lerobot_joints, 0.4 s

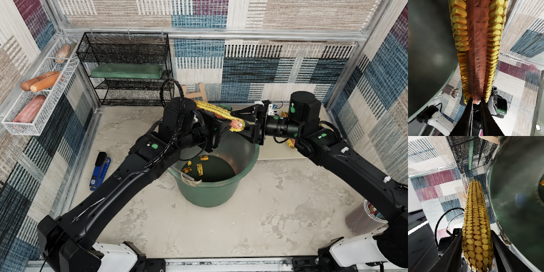R joints 28 80 72 -5 -43 91, 324 -11 352, 31 94 -17, -25 -9 -96, 47. L joints -37 74 76 -21 16 -100, 305 17 363, 55 -77 -32, 41 -8 91, 13. Camera -147 94 885, 62 -2 -79, -2 -100 1
{"right_j1.pos": 27.9, "right_j2.pos": 80.4, "right_j3.pos": 71.9, "right_j4.pos": -4.9, "right_j5.pos": -43.1, "right_j6.pos": 91.2, "right_grip.pos": 50, "left_j1.pos": -37.3, "left_j2.pos": 74.0, "left_j3.pos": 76.4, "left_j4.pos": -21.1, "left_j5.pos": 16.0, "left_j6.pos": -100.4, "left_grip.pos": 13}

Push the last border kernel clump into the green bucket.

{"right_j1.pos": 28.0, "right_j2.pos": 80.5, "right_j3.pos": 72.0, "right_j4.pos": -5.3, "right_j5.pos": -44.1, "right_j6.pos": 90.9, "right_grip.pos": 3, "left_j1.pos": -37.2, "left_j2.pos": 75.7, "left_j3.pos": 77.7, "left_j4.pos": -22.3, "left_j5.pos": 16.1, "left_j6.pos": -100.4, "left_grip.pos": 26}
